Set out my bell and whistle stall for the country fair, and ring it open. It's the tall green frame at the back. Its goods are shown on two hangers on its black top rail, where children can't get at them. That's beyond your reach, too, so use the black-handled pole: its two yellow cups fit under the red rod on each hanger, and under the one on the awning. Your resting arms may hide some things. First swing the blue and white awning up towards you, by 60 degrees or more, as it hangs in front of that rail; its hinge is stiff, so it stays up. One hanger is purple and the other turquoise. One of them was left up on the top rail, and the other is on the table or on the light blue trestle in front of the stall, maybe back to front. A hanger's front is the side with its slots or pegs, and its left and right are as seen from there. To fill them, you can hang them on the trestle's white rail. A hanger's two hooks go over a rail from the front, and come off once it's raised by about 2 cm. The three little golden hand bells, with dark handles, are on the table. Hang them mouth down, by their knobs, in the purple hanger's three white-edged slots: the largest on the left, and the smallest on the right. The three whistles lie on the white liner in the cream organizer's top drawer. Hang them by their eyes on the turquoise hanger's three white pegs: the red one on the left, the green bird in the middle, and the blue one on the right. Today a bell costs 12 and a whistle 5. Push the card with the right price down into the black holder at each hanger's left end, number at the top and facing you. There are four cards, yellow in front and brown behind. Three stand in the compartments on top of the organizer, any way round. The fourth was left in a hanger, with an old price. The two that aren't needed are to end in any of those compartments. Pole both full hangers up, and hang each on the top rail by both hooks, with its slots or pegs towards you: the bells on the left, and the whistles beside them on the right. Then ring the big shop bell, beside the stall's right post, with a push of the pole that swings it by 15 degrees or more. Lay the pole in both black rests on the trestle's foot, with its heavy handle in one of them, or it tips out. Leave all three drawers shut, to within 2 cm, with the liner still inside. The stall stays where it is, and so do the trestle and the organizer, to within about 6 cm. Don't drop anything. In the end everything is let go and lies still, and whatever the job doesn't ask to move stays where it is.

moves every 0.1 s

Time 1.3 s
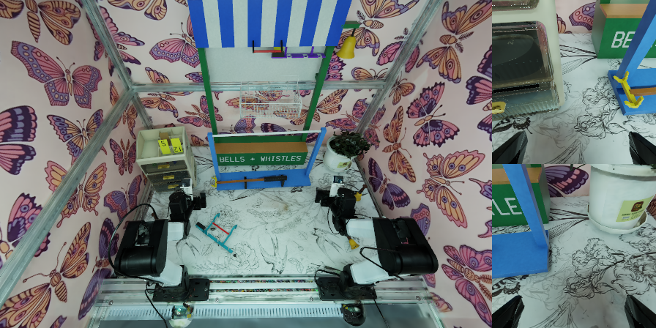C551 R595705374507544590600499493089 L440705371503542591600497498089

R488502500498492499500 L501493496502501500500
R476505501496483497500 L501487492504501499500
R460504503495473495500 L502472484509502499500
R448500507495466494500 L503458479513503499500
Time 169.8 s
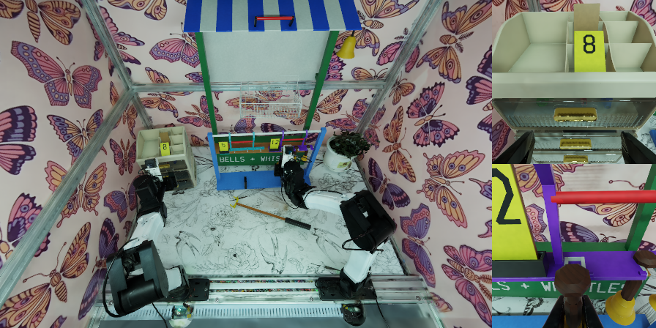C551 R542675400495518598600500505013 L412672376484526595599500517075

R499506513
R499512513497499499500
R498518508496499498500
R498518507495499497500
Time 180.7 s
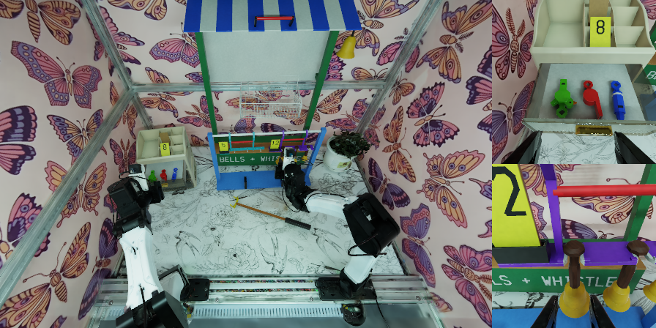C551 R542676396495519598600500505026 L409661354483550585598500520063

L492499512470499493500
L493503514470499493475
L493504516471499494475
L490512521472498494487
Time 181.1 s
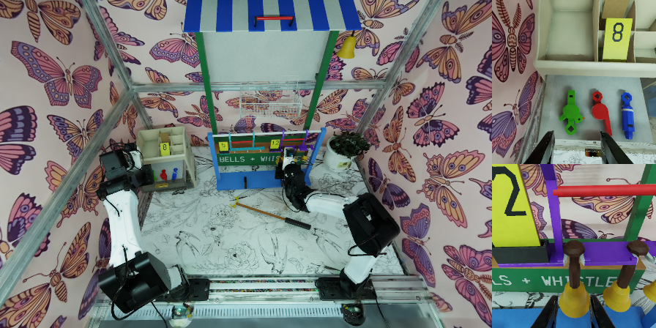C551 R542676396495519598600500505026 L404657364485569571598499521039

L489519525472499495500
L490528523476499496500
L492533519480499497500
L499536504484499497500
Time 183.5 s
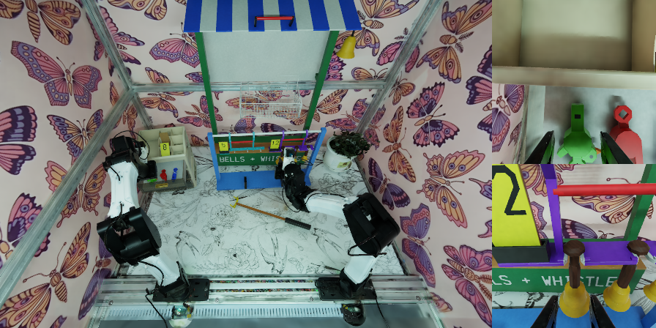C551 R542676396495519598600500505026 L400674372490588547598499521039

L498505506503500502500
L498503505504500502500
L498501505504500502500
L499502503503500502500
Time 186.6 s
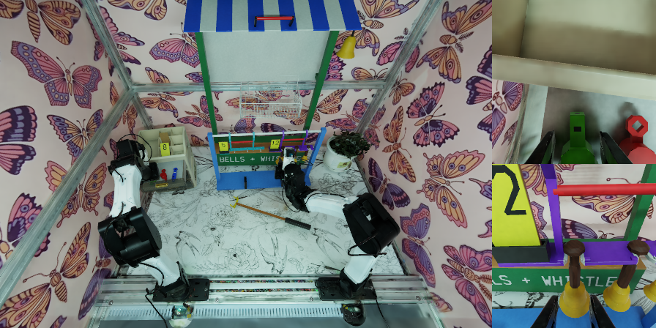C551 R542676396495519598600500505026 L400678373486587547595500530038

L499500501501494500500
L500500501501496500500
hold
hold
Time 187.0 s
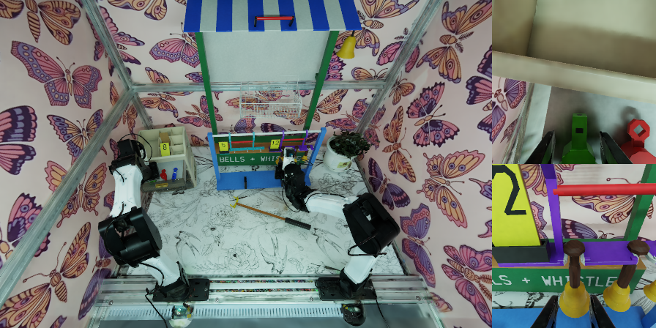C551 R542676396495519598600500505026 L399677373483587547594500534038

hold
hold
hold
hold
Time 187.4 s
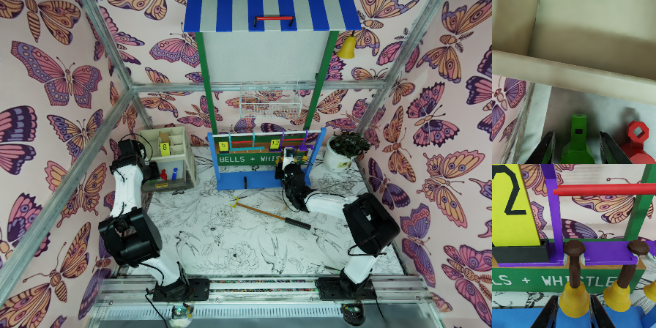C551 R542676396495519598600500505026 L399677373483587547594500535038

hold
L500500500500501500495
L500500500500501500495
L500500500500501500490
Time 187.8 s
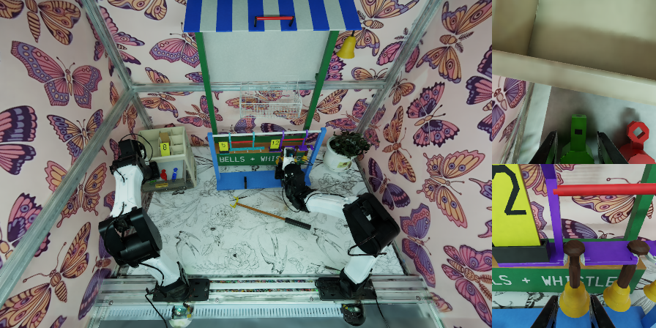C551 R542676396495519598600500505026 L399678373483587547594500535032

L500500500500501500490
L500499500500500500490
L500500500500500500490
L500500500500500500495
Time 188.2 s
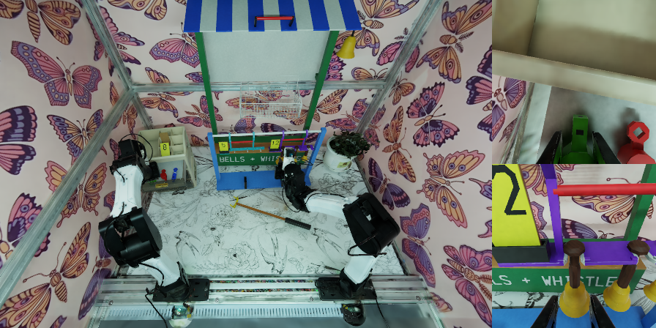C551 R542676396495519598600500505026 L399677373483587547594500535025

L500500500500500500495
L500500500500500500495
L500500500500500500505
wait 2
R495489495507494497500 L502492496498500499500
R489478491513489495500 L504485491496500497500
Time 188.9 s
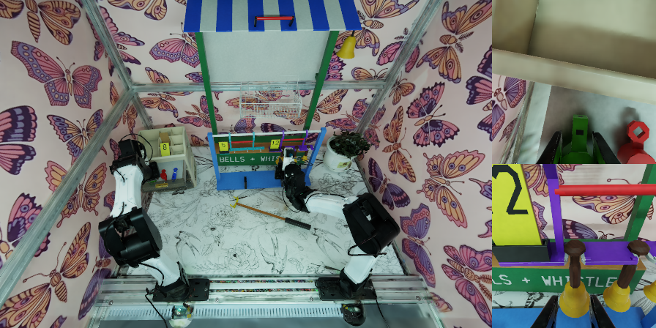C551 R542677396494518598600499506026 L400677372483587546594500535025

R485473479519482492500 L507472492496500496500
R483465471524478490500 L509462496498499495500
R483458463529475490500 L524469493497499489500
R482450461532474490500 L539484488494500482500
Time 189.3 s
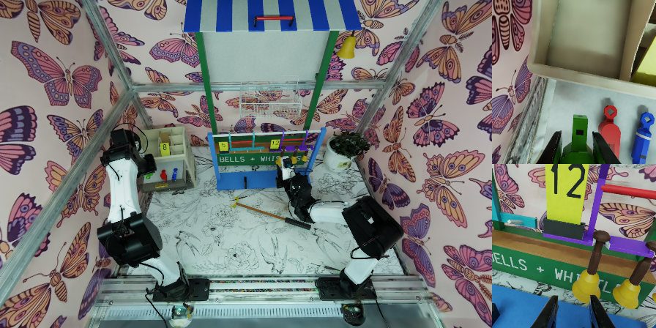C551 R538677387475507596595485526026 L403664371485587548593496536025

R482447459533473490500 L560496482490501474500
R483449458534473489500 L572496479489501469500
R483452457533473489514 L581489478490501466500
R485456457533473488514 L585485477490501465500
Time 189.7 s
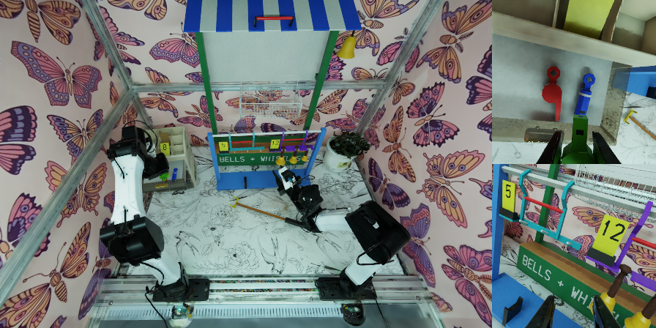C551 R532670376448489585582466546036 L423662366510591540591475534025

R486459456532473488508 L587481475490501463500
R486461454532473488500 L587476475491500463500
R487464453531473488500 L587473475492500462500
R487467452530473487500 L587471476492500462500
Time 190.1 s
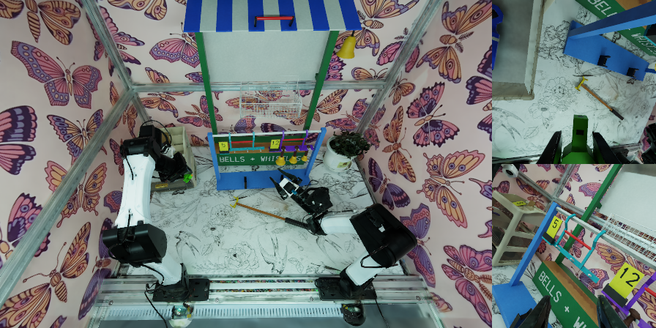C551 R527662364426478563563444554040 L449656360540586532580450534025

R488470453529473487500 L587472476491501461500
R488474453528473487500 L586474477489501461500
R489476455527474487500 L584475479489502461500
R490475457527475487500 L583473480490502462500
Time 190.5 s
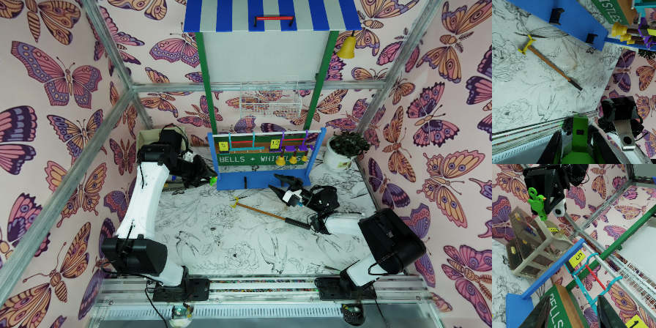C551 R523656352410475535541424551040 L475651351568570522560429538025

R492472463526478489500 L576473482492502465500
R493474468523481491500 L570471484493502467500
R495481476517486493500 L560471488494502470500
R497486483512490494500 L553472491495502473500
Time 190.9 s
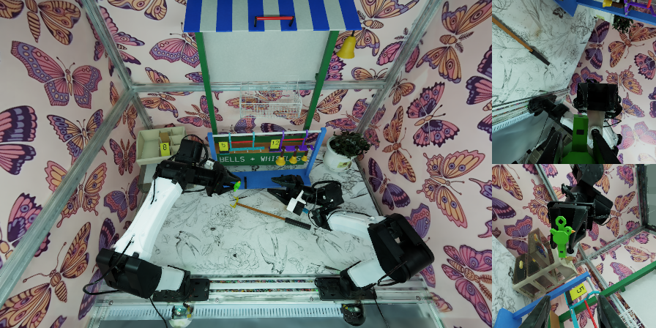C551 R521649343404477513527412540040 L494648344584552515542420542025

R499490490507494496500 L546476491495503476500
R501491495504497498500 L542479490496503479500
R502493498 L533483491496503483500
R502493500 L526485492497503487500
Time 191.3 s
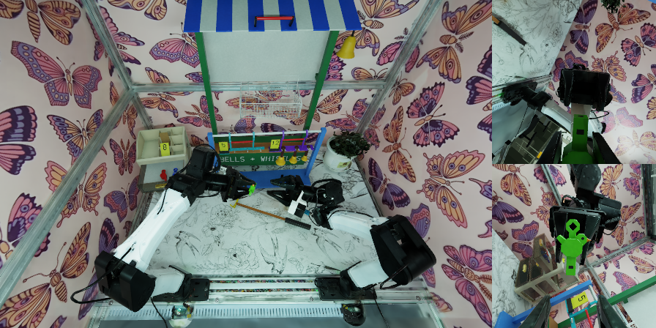C551 R520649340402479506521410537040 L508645338593536510528416547025

R502492501 L516486498499502490500
R503492502 L509488500501502493500
R503492501 L505490501501502495500
R502494502 L503491500502502496500
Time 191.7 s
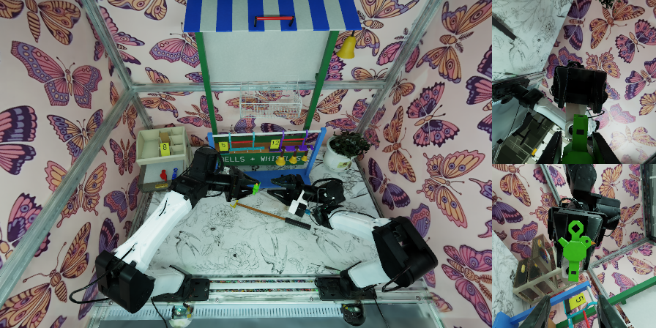C551 R520647340402479506521409536040 L510644338594532509524416548025

R501498502 L503493499501502497500
L503494499501502497500
L502495499501502498500
L502497499
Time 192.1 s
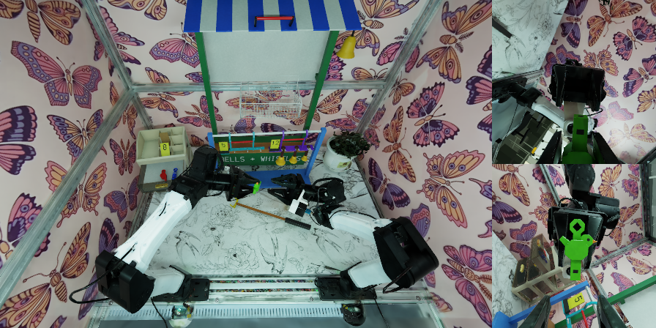C551 R520646340402479506522409536040 L511643338595530509523415547025

L501498499
hold
hold
hold
R494500505497500499500
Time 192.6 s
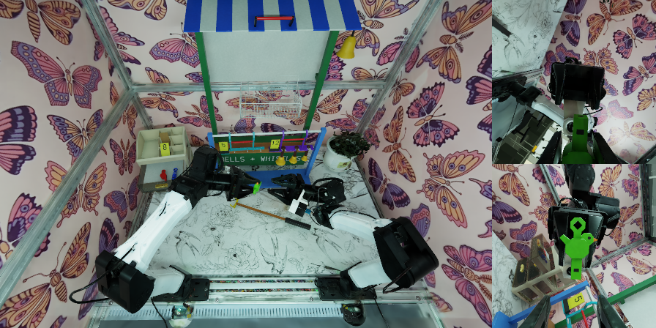C551 R520646340402479506522409536040 L511642338595530508523415547025

R488499510494500499500
R479497510494500499500
R473498508494500499500
R472501502495499499500
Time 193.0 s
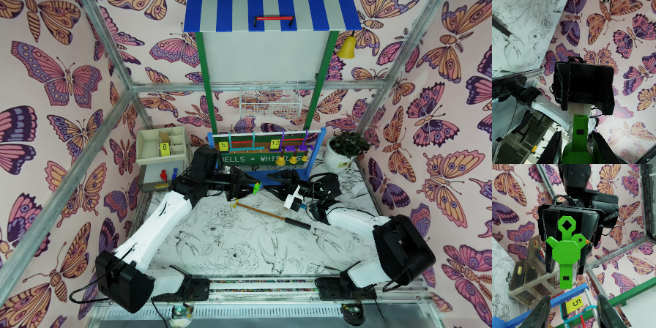C551 R515644343402479506521410538040 L511642338595530508523415547025

R476501501497499499500
R485504502
R491505502
R494505502
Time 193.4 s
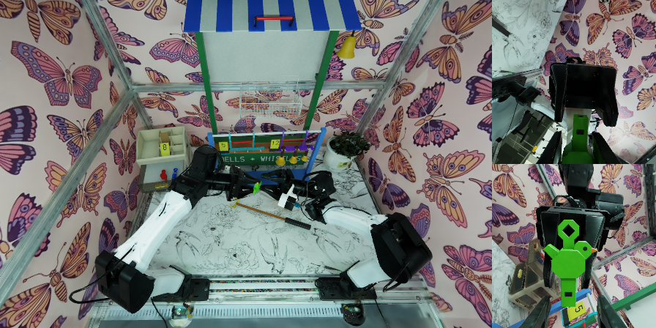C551 R512643343402480506521410539040 L511642338595530508523414547025

R495504501
R495504500
R496503500
R497501500
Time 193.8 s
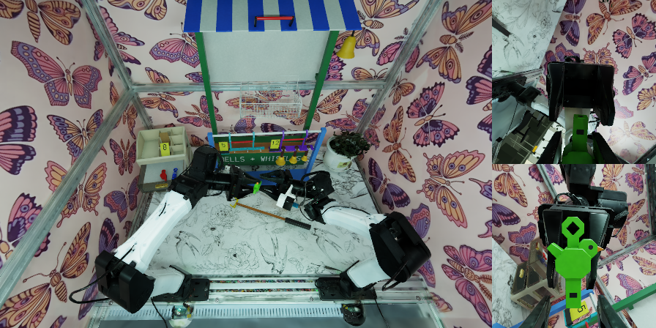C551 R511644343402481506520411540040 L511642338595530508523415547025

hold
hold
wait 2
R500500499500500500495
R500500499500500500495
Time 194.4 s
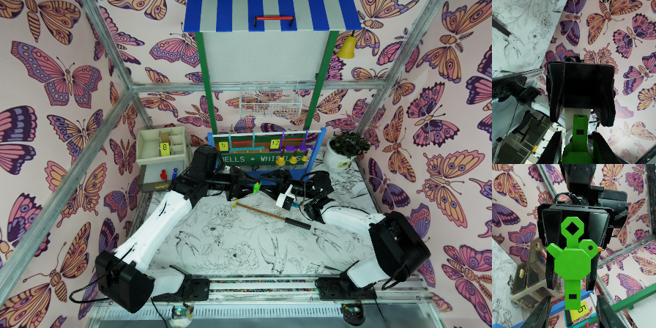C551 R510644343402481506520411540037 L511642338595530508523415547025

R501500499500500500490
R501500500500500500490
R501500500500500500490
R501500500500500500490
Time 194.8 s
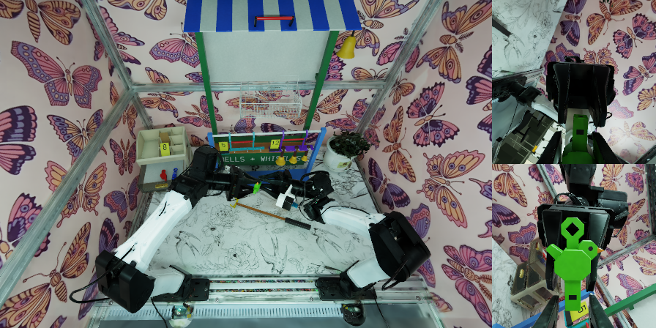C551 R510644343402481506520411540023 L511642338595530508523415547025

R501500500500500500490
R501500500500500500490
R501500500500500500492
R501500500500500500494
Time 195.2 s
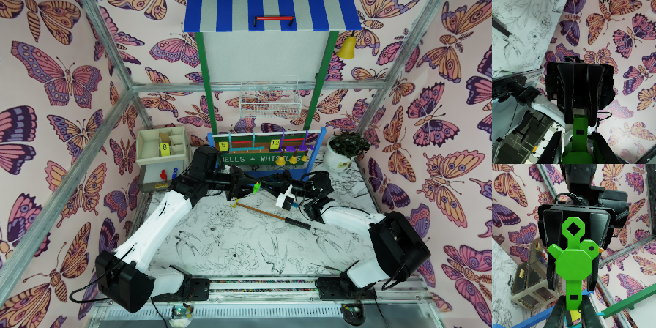C551 R510644343402481506520411541011 L511642338595530508523415547025

R501500500500500500494
R500500500500500500495
R500500499500500500495
R500500499500500500505
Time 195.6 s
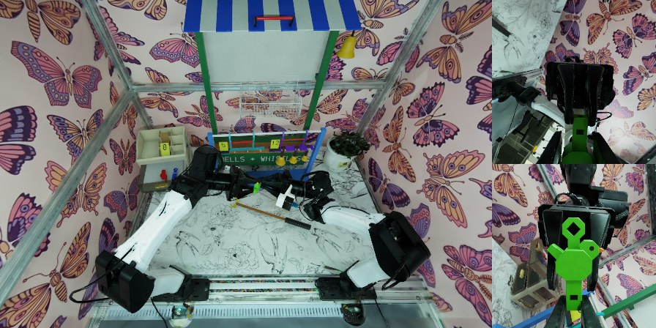C551 R510644343402481506520411541011 L511642338595530508523415547025

hold
hold
hold
L500501500500500500514
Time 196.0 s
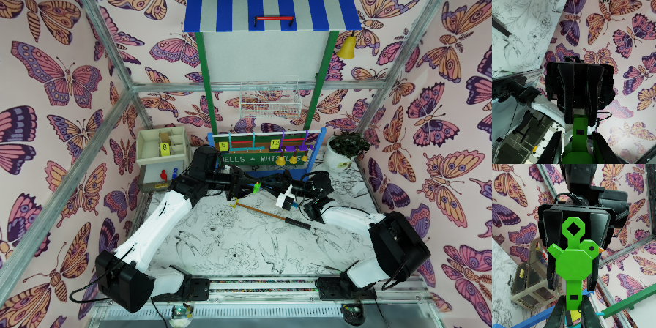C551 R510644343402481506520411541011 L511642338595530508523415547027

L500501500500500500512
L500501500500500500508
hold
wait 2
L493501497499501500500
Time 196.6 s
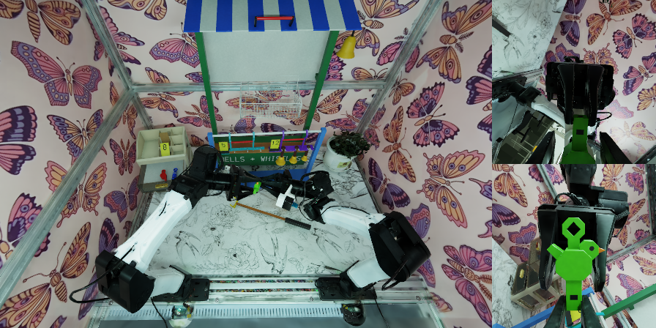C551 R510644343402481506520411541011 L511642338595530508523415547037

L486501494498502501500
L477500492498503501500
L470497490499503502500
L465498492502502504500
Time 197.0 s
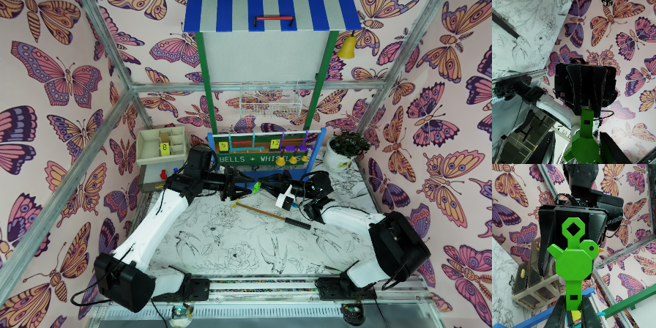C551 R510645343402481506520411541011 L505643338594533508525416547037

L464500493504503507500
L463508497506504512500
L464516502506505516500
R499497511496505503500 L459525508506504522500
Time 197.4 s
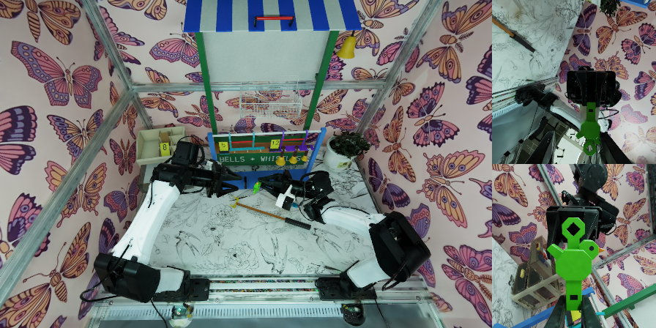C551 R510644343402481507520411541011 L494644341590543511535415540037

R498496523491511506500 L452530512507503527500
R492497538485517509500 L443527517510502531495
R487501548480520511500 L438523519512502534495
R483505557477522514500 L435519520512502536493
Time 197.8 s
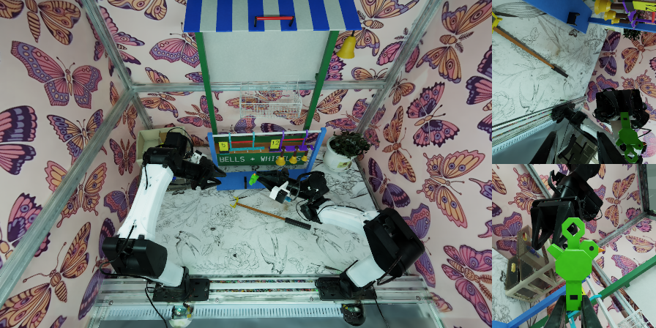C551 R508645352406477524532419548011 L478650351574564519558424530032

R484504561476525516500 L433516520512502537500
R488505560476526518500 L432514522512502538500
R491507557477527519500 L430513524512502538500
R495511554478528521500 L429512527512503538500
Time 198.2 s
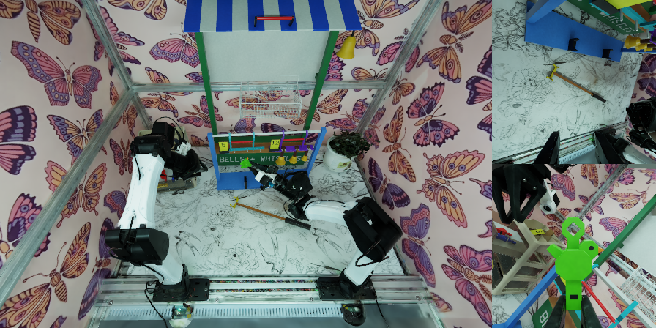C551 R503649366416475549552434555011 L461652359552580529579442520029

R497514551478528522500 L427512530512503539500
R500518546479528523500 L427515530511503538500
R503520542481528523500 L428517532510504538500
R507524536482529524500 L434521530508504534500
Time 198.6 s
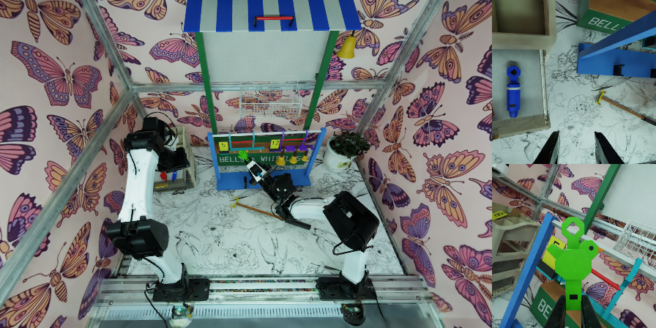C551 R501657379437477575575456549011 L442655368522589539595471512029

R508528532484529525500 L439525528506504530500
R509532525485529525500 L452529521504503523500
R510534519487529525500 L462529516502502518500
R509535512489526523500 L476528509500501511500
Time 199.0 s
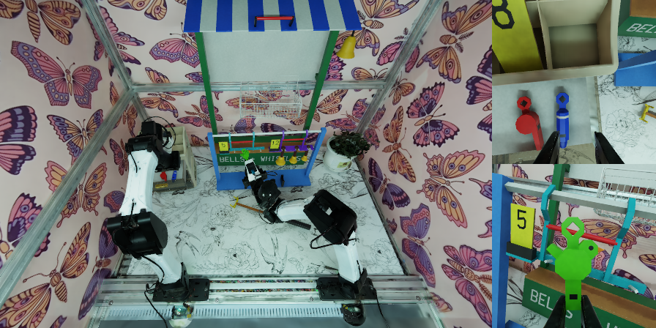C551 R502670387469483594594480528011 L427665375501591542600495507029

R507535507491524521500 L484525503500500507500
R504530506493518517500 L489517501500499504500
R501525507496513514500 L491507499
R501516513498509510500 L492497500502498502500
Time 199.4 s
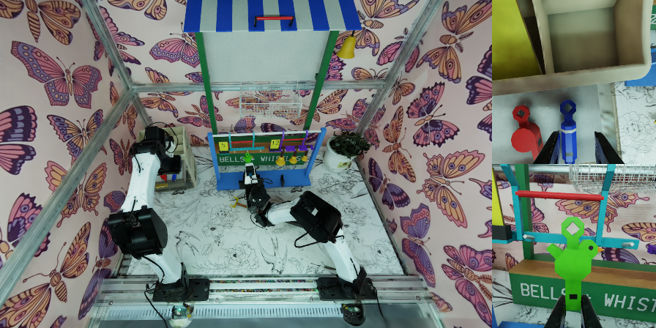C551 R503679389489488599599494510011 L426671376499591541600499505029

R501510518500505508500 L493496499
R500506514501502505500 L493497498
R498506510501500503500 L493497497
R499507507 L494497497
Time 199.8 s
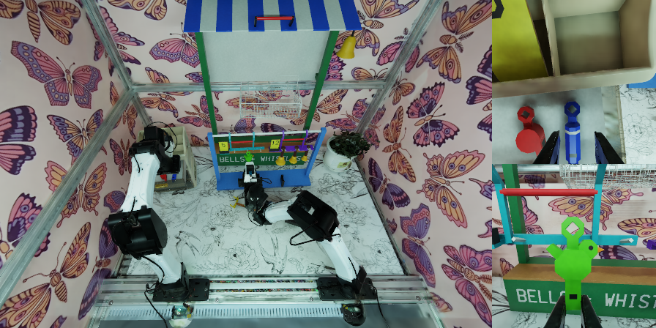C551 R503679391493487599600498507011 L425671376498591541600499507029

R497507506 L497497498
R497506506 L499497498
R497506506 L501498498
R498505505 L501498499
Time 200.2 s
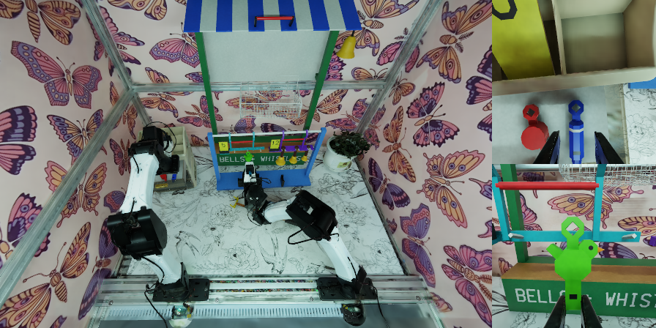C551 R503681392494488599600499506011 L424670375497591542600500507029

R499502502
R498499500
R498497500
R498498500
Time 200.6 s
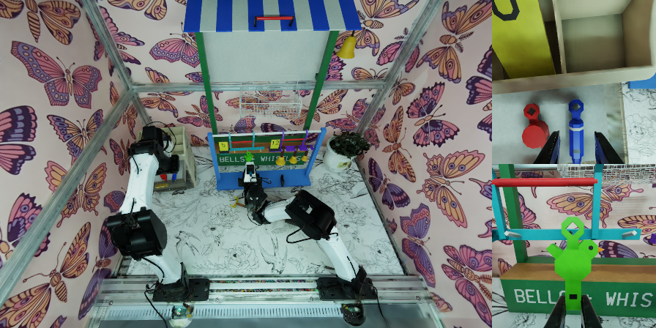C551 R503681393494487599600500506011 L424670375497591542600500507029

hold
hold
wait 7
R499503504
R498506507
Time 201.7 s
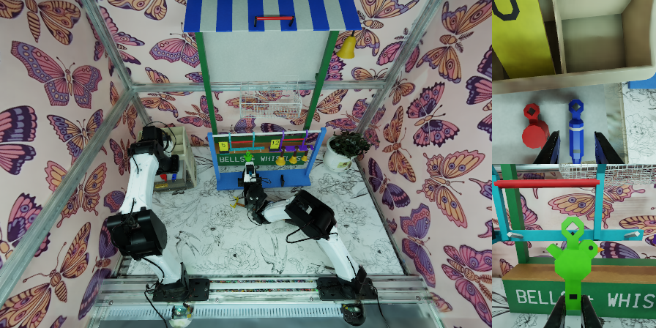C551 R502681393493486599600500507011 L424670375497591542600500507029

R498505507
R499504508
R500502508
R499501509
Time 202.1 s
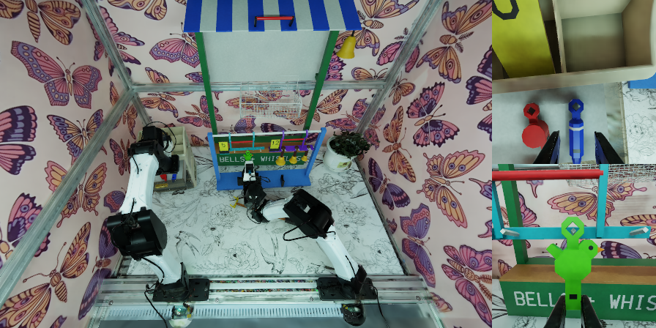C551 R502682395493486599600500507011 L424670375497591542600500507029

R500503510
R500504510
R499505510
R499504506
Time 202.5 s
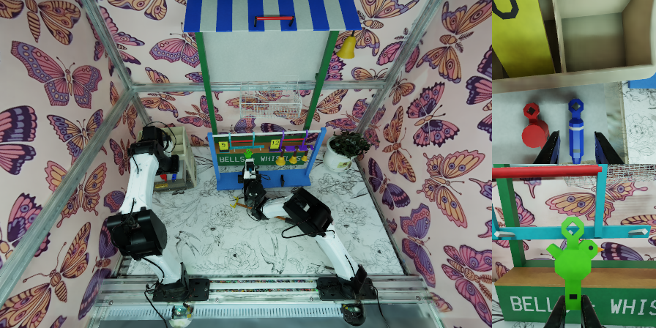C551 R502682398494485599600501507011 L424670375497591542600500507029

R499504504
R499504501
R499504501
R499503501
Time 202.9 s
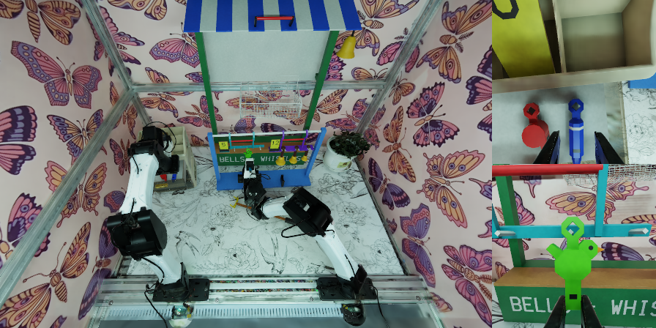C551 R502682399493486599600501507011 L424670375497591542600500507029

R499503501
R499503501
hold
hold
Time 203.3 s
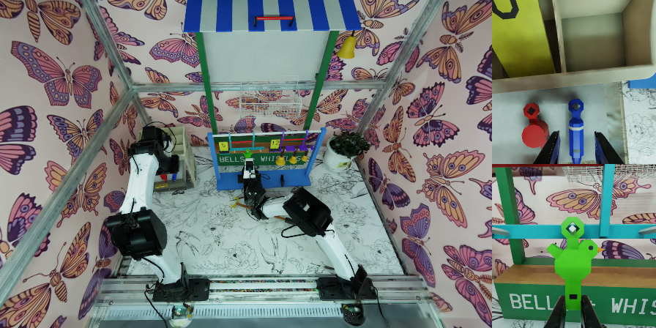C551 R502683399493487599600500507011 L424670375497591542600500507029

hold
hold
hold
hold
R500500500500500500514 L499504501501500500500
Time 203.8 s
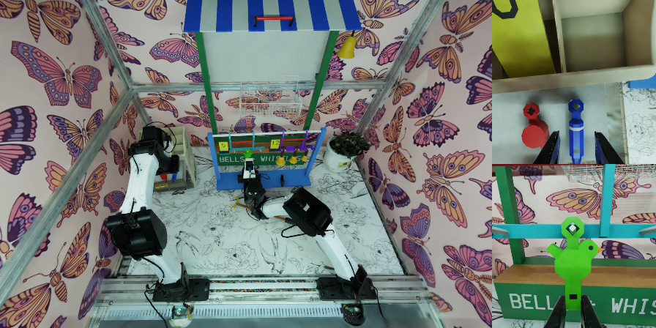C551 R502683399493487599600499507013 L424670375497591542600500507029

R500499500500500500511 L499506502
R500499500500500500507 L500510502
L501510502
R501499494501501501500 L501510502
